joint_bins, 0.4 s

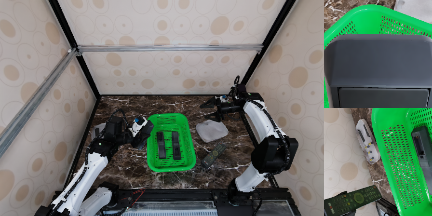R joints -2 97 92 -67 -58 31, 359 -176 275, 20 84 -50, -27 -45 -85, 76. L joints -15 55 44 -24 33 23, 259 139 234, 52 -71 -48, -82 -58 -2, 48. Camera -129 65 881, 65 -1 -76, -1 -100 1

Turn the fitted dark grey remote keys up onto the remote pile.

140 131 133 117 129 161 205 98 148 107 205 125 111 8
